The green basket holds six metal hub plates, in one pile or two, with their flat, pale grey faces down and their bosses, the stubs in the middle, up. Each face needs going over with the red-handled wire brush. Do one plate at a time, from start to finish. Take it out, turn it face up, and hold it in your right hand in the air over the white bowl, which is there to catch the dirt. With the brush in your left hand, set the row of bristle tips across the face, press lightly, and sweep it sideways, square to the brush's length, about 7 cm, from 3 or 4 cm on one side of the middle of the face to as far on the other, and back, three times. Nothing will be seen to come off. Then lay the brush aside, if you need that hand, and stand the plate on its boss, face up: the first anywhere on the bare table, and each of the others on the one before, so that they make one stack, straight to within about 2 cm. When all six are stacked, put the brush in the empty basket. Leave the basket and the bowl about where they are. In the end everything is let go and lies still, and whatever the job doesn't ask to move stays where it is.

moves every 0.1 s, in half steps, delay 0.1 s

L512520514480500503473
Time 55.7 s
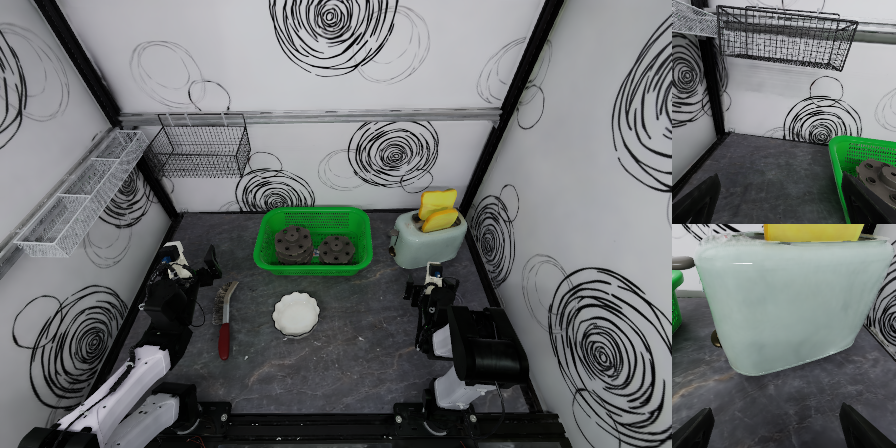C547 R566702374511528596599499489092 L406661373487499599599491513091

L522538526461498507473
L549536547444504510485
L562526559437506511500
L575528563432510513500
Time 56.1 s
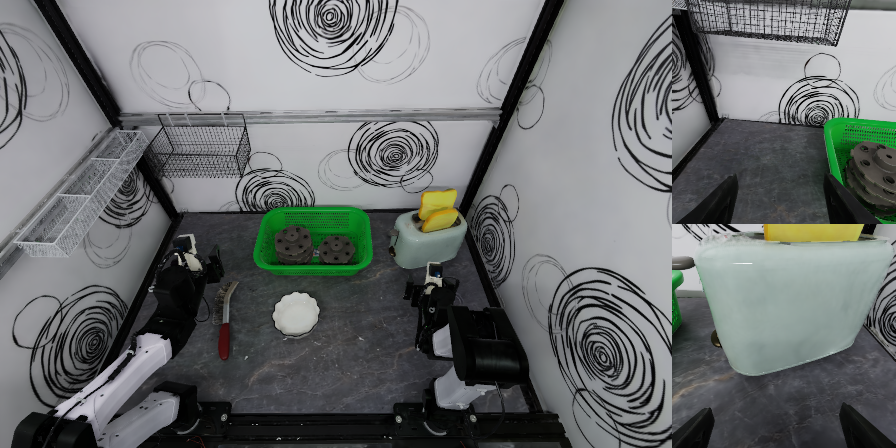C547 R566702374511528596599499489092 L414665380492521597600497509064

L581536560428512512500
L583542555428516512500
L585548550427520513500
L587558545428526512500
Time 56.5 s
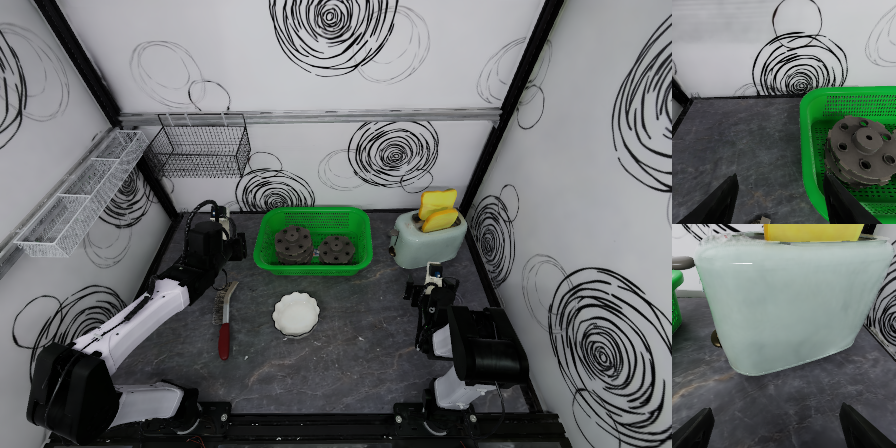C547 R566702374511528596599499489092 L429668393499551586600505499064

L590562539427530510500
L591568532429534507500
L593568528432536507500
L585568521439536506500
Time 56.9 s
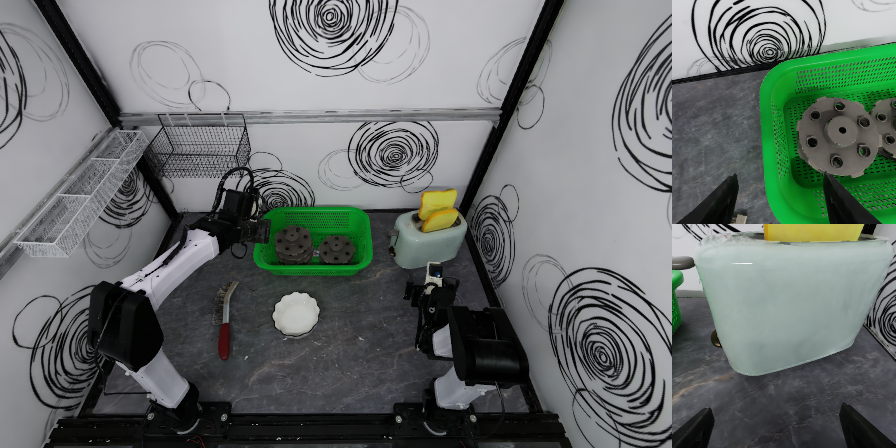C547 R566702374511528596599499489092 L443675402507573568599506484064

L580566518446536504500
L561554517460528504500
L549540522473522502500
L528522508484514502500
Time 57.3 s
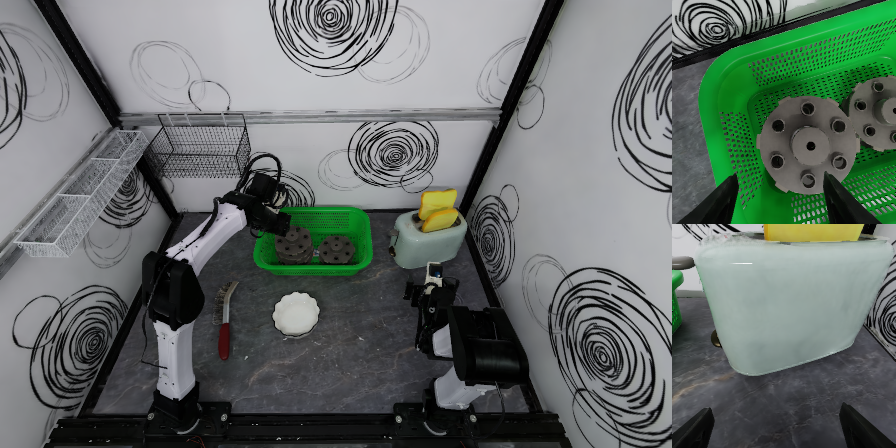C547 R566702374511528596599499489092 L456684411514587547595502468064

L514510497490510502500
L505506489493506502500
L504502493496504502500
L506500497
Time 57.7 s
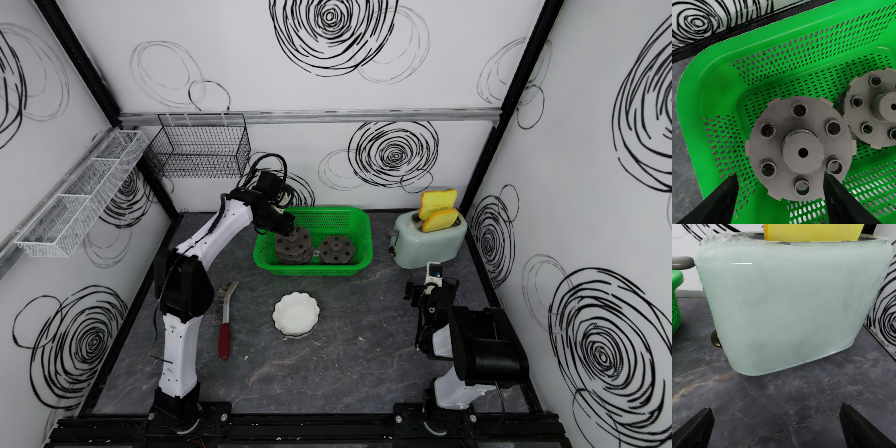C547 R566702374511528596599499489092 L457686410515589544594501466064

L506500500
L504500501
L503504500
L500508500
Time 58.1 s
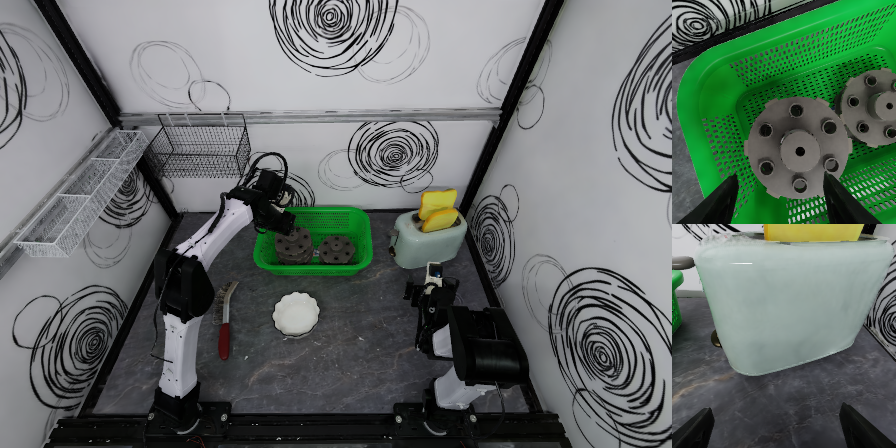C547 R566702374511528596599499489092 L458685410516588544594501465064

L500508500
L500506500
hold
hold
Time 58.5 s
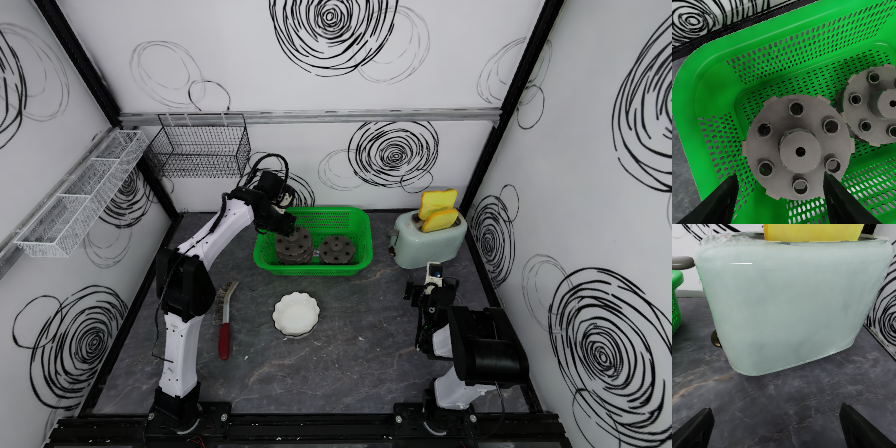C547 R566702374511528596599499489092 L457686410515589543594501465064

L500496500
L500496500
L500496500
L500496500
hold
hold
L500496500
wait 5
R476482499507486487500 L516508510503502497500
R450462500516470474500 L530520518506506497500
R416442492526452458500 L537542519506506497500
R388420490537438447500 L537566519503506497500
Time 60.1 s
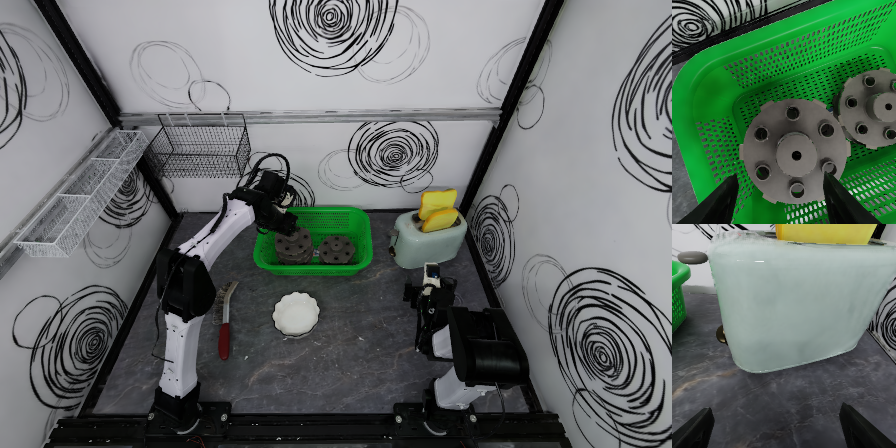C547 R564702374506527596600493495092 L460686411517588545593501464064

R371410482544428437500 L521582507496504502500
R365410476548426432500 L508584500492502503500
R365422465551426427460 L501560499493500502500
R365432456552428425460 L500536503
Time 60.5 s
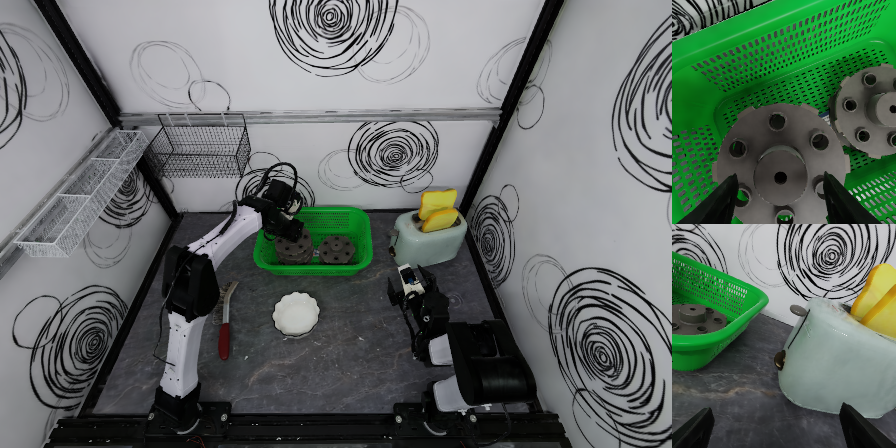C547 R543690371474510596587459528073 L463695411518588543592501461064

R369446446555432422474 L500524506499500501491
R370452439559434424495 L500524503497500500491
R370464434562436426500 L499524501496500502489
R371474429564438431500 L497524500496500502493
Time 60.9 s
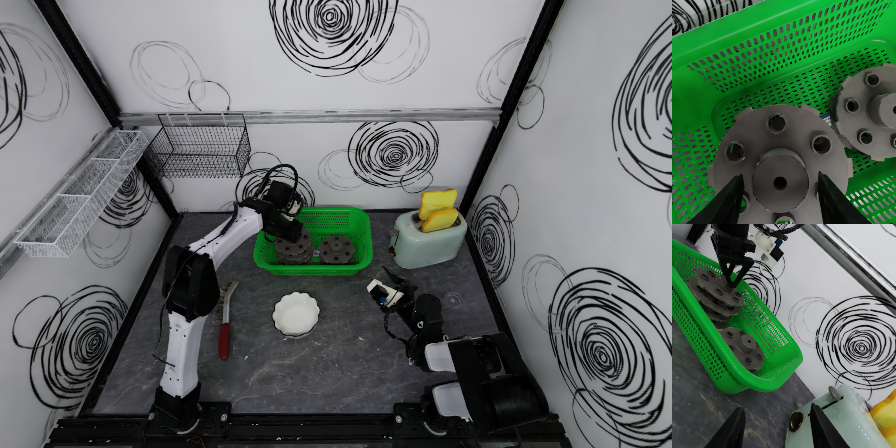C547 R524683363444500583553424537048 L463695412518588544592500461053

R370480428564438436500 L499524499496500502460
R370476428567438442500 L499520499496500502460
R374472432567440450500 L500514497496500502460
R378474436564442456500 L500514497497500500460
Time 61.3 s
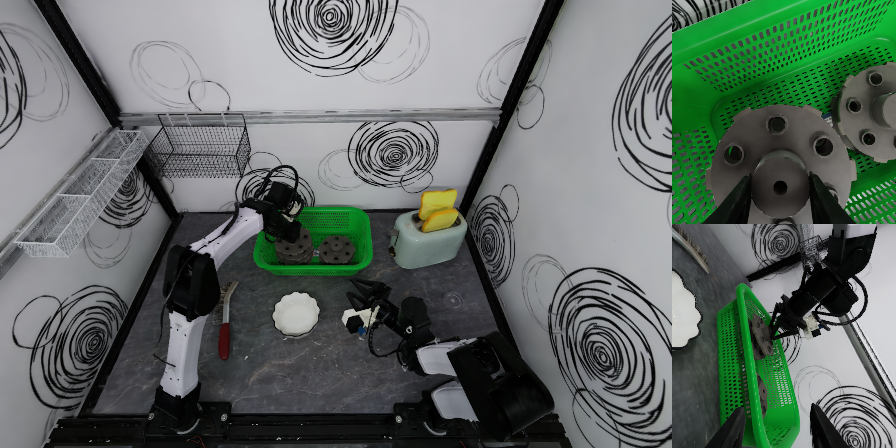C547 R506681353422499563521406526048 L463696412518588544592501461043

R400480449550452468500 L500514497497500500460
R417482459536462477500 L500514497
R450490477522478485500 L503488497
R473496488511486491500 L506464494500500500490
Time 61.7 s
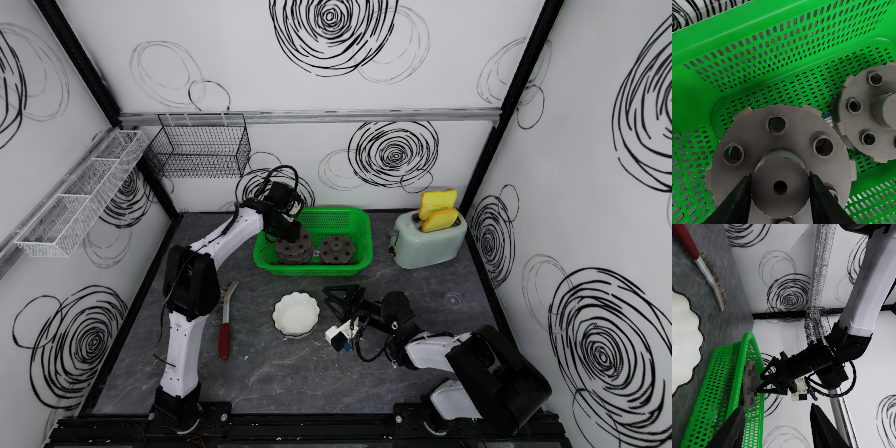C547 R490677345408499540502400503048 L463696412518588544592501461043

R490502496504494496500 L513414490507498498490
R493500499 L518368484515496495490
R492496500 L519354443518494495490
R492496500 L521342415524492492490
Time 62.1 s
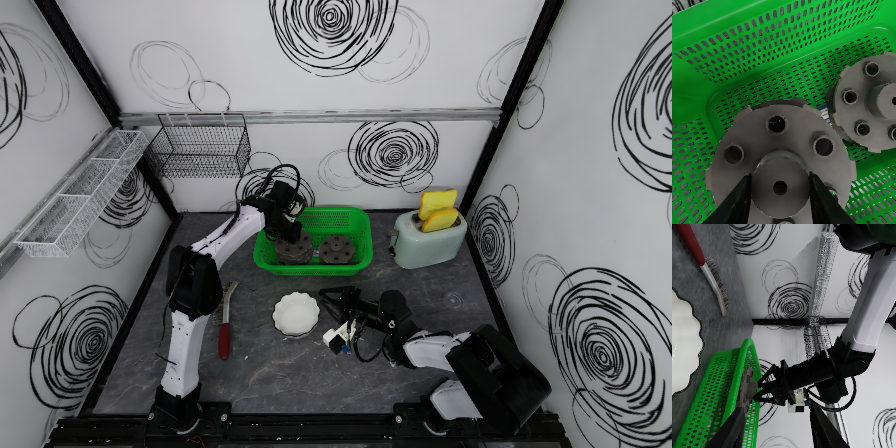C547 R490678345408500539500400501048 L465694407516591539592501461043

R494496500 L507352377522492494490
R496496499 L494358356520490494490
R497498497 L490368355520490491490
L487386357518490490490
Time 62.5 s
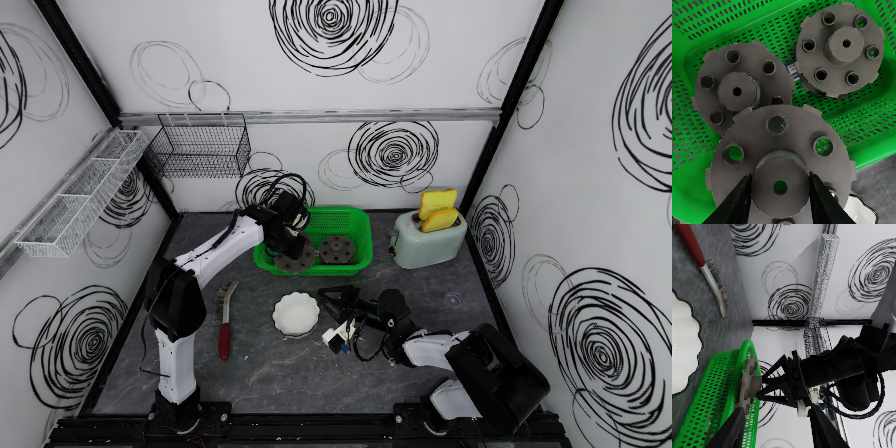C547 R489677345408500538500400501048 L467687382514593535591502459043

L486402367518490490490
L487412372518492490490
L491416397520494488490
L493420421521496487490
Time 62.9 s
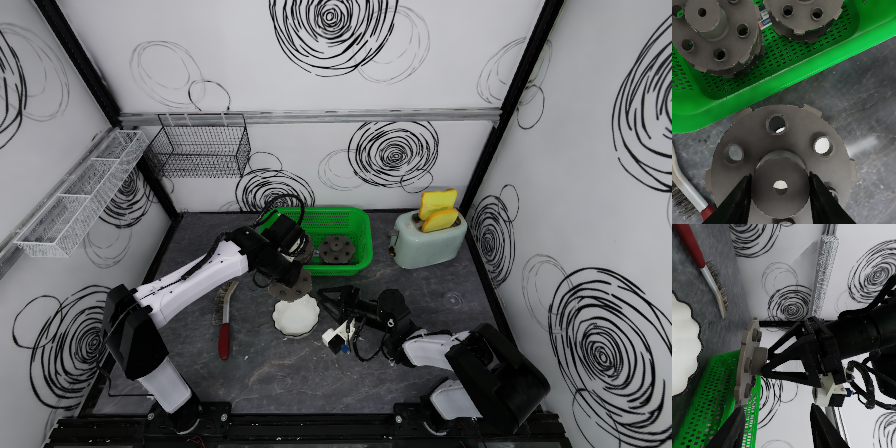C547 R489677345407500538500400501048 L467683357514594533590502456043

L492424465522494485490
L490432496522490488490
L489436514522490488490
L489436517522490488490
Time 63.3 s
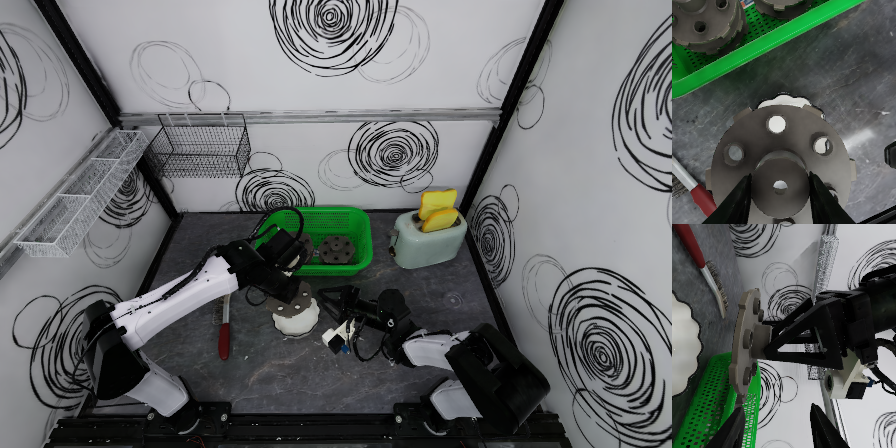C547 R489677345407500538500400501048 L468681351515593533590501456043

L492438517522492488490
L493436516522492488490
L495438514520494488490
L499450513517496488490
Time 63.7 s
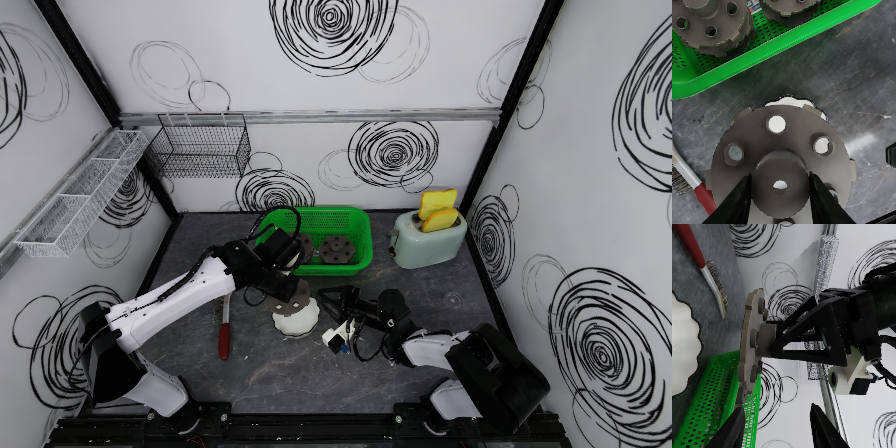C547 R489677345407500538500400501048 L466678351516591537591502458043

L505466513511498491490
L507478513508498494490
L509488511
L507494507
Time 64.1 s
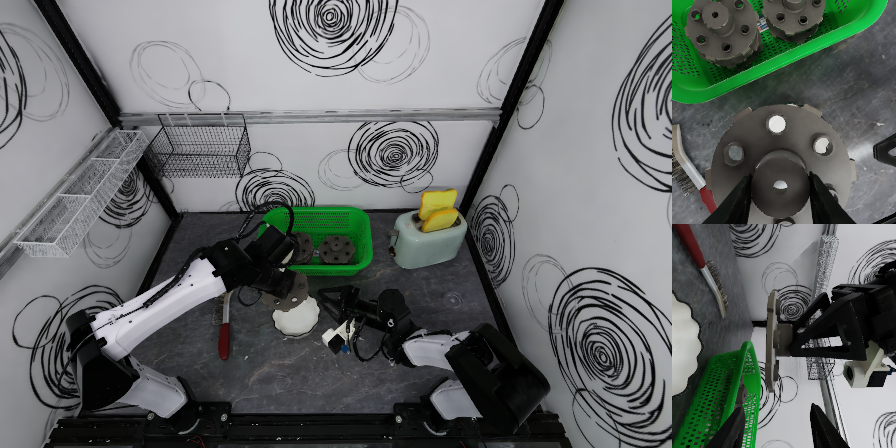C547 R489677345407500538500400501048 L466674352518589542591501459043

L504498504
hold
hold
hold
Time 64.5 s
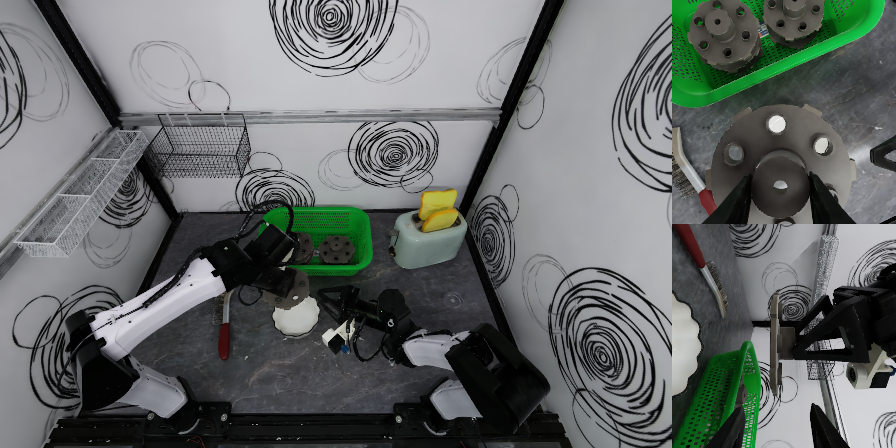C547 R489677345407500538500400501048 L466673353518589543591501459043

R486500509503504500500
R473500516504506501500
R476500516504506501500
R479496519506508503500
R483492517506508503500
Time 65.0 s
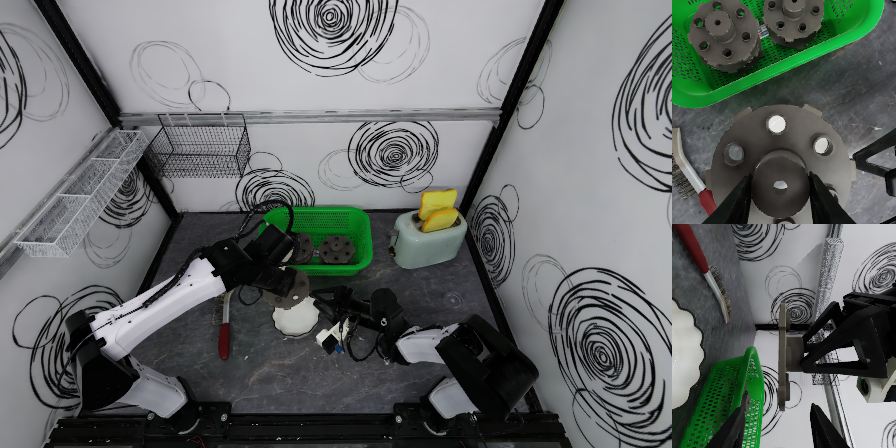C547 R485679345407502537499400502048 L466673353518589543591501459043

R479492516506506503500
R482494516506506503500
R486494514506506503500
R489494512504504501500
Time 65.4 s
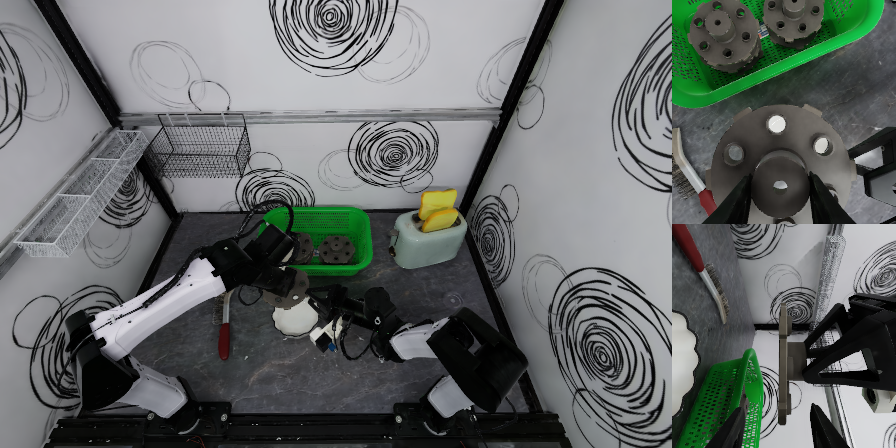C547 R481680346407502537499400502048 L466673353518589543591501459043

R487494510504504501500
R486496509
R489500509
R496498507503504500494
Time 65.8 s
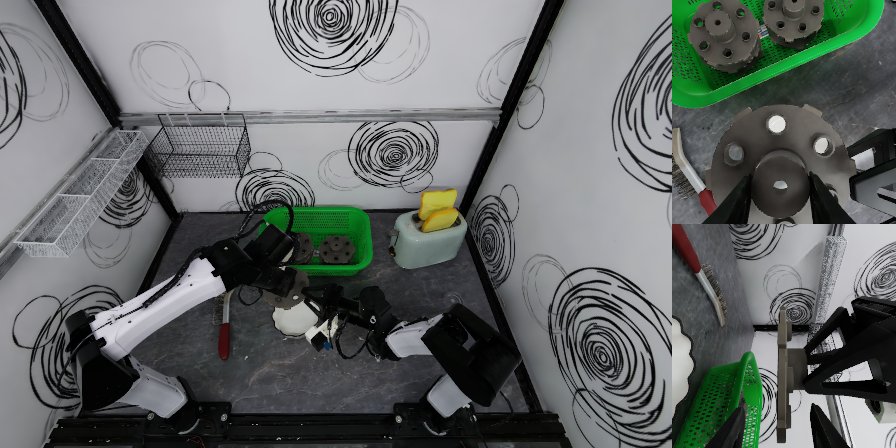C547 R478680347407502537499400502048 L466673353518589543591501459043

R500494508504504501494
R502494507
R502496507
R503496506
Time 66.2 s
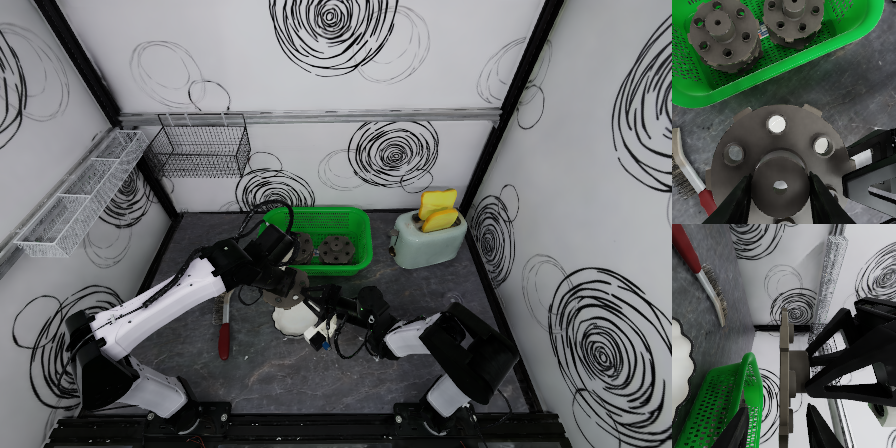C547 R478680347407502537499400502043 L466673353518589543591501459043

R503496506
R502496504504502501492
R502496504501502501492
hold
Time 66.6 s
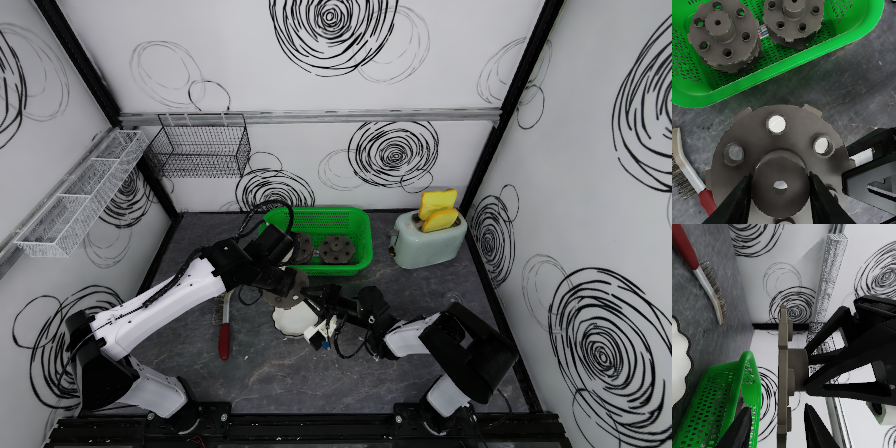C547 R478679348408501538499400500035 L466673353518589543591501459043

hold
hold
hold
R500498500500500500465
R500500500500500500465
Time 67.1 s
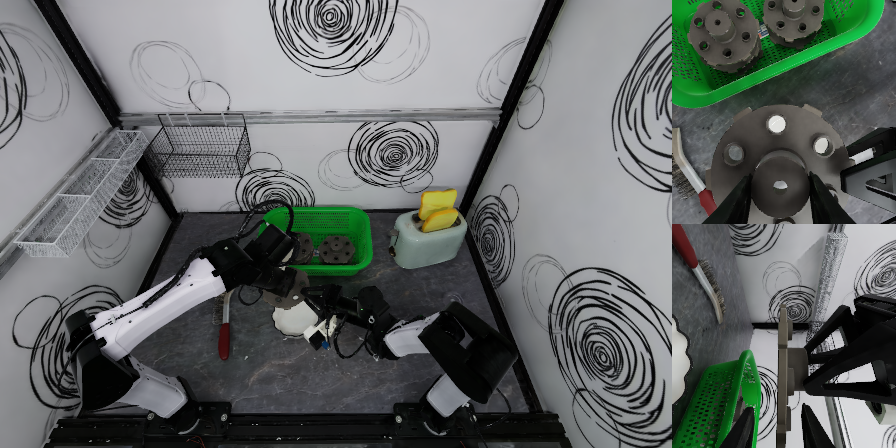C547 R478679348408501539499400500014 L467673353518589543591501459043

R500500500500500500487
R501504499499500499495
R501504499499500499495
R501504499499500499495
R501504499
R501504499
R501504499
R501504499
hold
hold
R500504500
R501504499
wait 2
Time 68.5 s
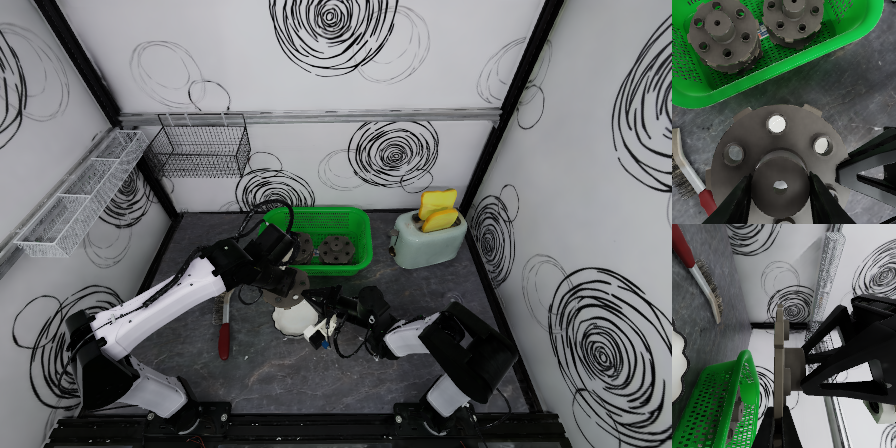C547 R478679348408500539500400500006 L467673353519589542591501459043

R500504500
R500504500
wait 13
L500500500499500501515
L500500500499500501515
L500502500499500501513
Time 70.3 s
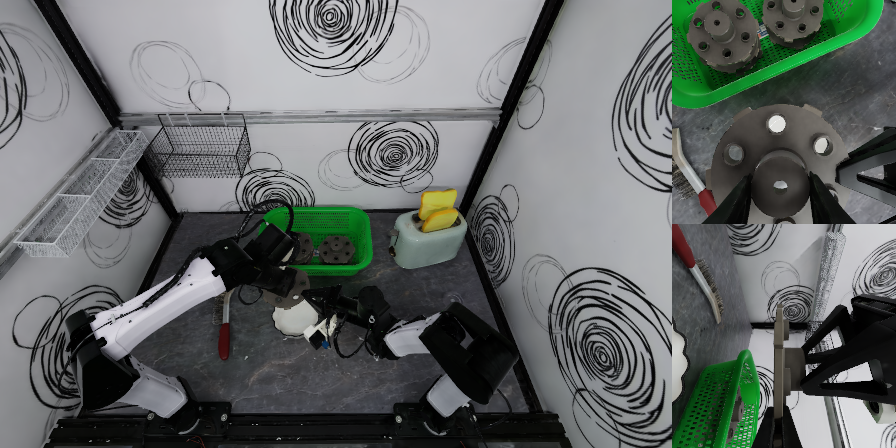C547 R478683348408506539495400504006 L467672354519587544591500460056

R497472500509498508495 L497508492494502503500
R493426504523498522495 L493516485490502504500
R489404506529498528495 L491516483490502504500
R489404506529498528495 L484492482490500507500
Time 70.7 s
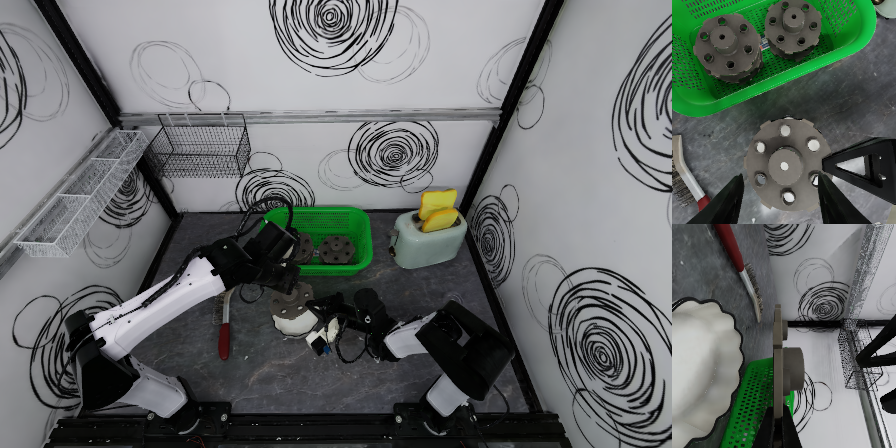C547 R480691347409517539487402513006 L468671355520587546592500460056

R489408506527498526495 L478468479490496507500
R492414506526498525495 L450466469500484500500
R493424504523498522495 L420482457508472494500
R497442500491498530495 L381528436510460496500
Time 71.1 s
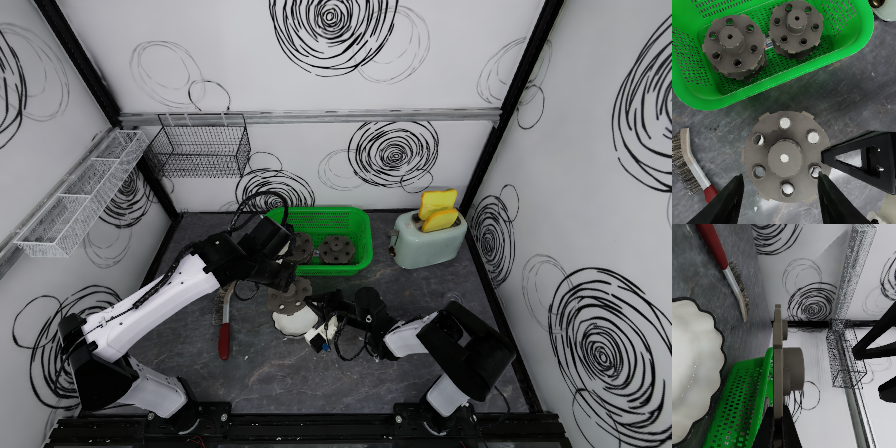C547 R479686348409510539492401508006 L464667352519587546593500463056

R498462496456498535495 L365550429513454495500
R500478494423498543495 L368572435514450497500
R501486496403500546495 L376586442514448497500
R503490497391500551495 L389598452513444495500
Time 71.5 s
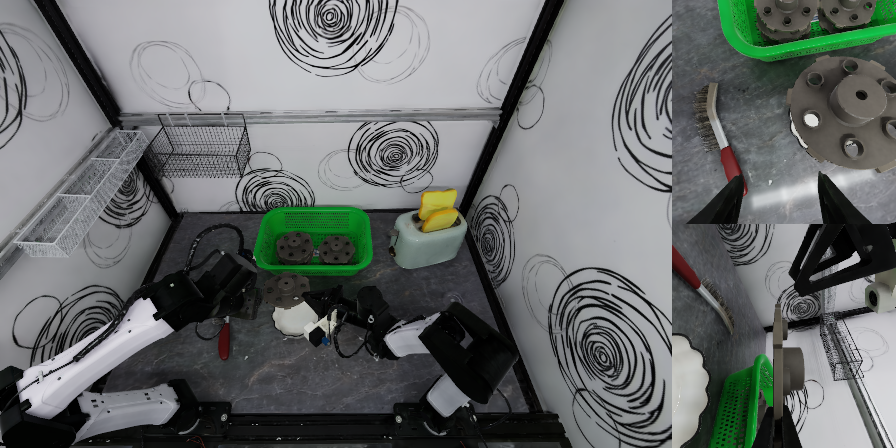C547 R478681347408503538511406533006 L441677338508584554599499486056

R506490497384500552495 L396606456513444495500
R507492498381500552495 L410612464510446496500
R508492497378500552495 L420616468507448498500
R511494500378500552495 L437602476504458501500
